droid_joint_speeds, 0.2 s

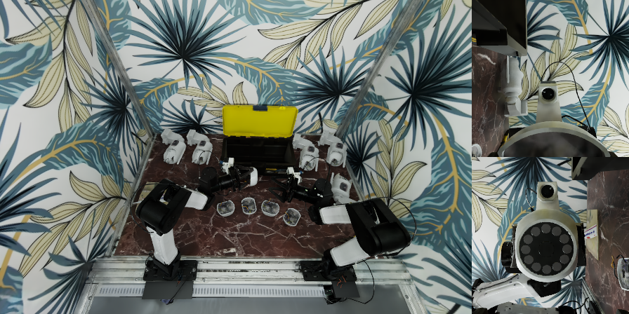R joints 11 88 20 69 -58 91, 289 -100 175, 35 94 -1, -1 0 -100, 79. L joints -29 104 39 66 42 -90, 336 -6 178, 34 -94 1, 0 1 100, 62. Camera -125 58 884, 62 0 -79, 0 -100 0

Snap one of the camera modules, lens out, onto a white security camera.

[0.16, 0.10, 0.11, -0.01, 0.21, -0.01, 0.12, 0.00, 0.00, 0.01, 0.03, 0.00, -0.01, 0.45]
